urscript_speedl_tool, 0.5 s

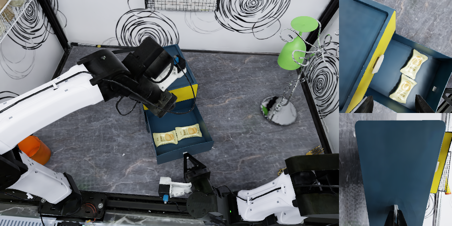R 57 645 256, -32 16 93, -7 -99 15, 4. L -12 507 370, 39 85 36, 68 0 -74, 53. Camera 763, 0 84 55, 100 0 0

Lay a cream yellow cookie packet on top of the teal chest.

speedl(in_tool([0.000, 0.000, 0.000, 0.00, 0.00, 0.00]), a=5) # right
rq_move(255) # right
speedl(in_tool([-0.015, 0.102, 0.002, -0.21, 0.04, 0.27]), a=5) # left
rq_move(107) # left
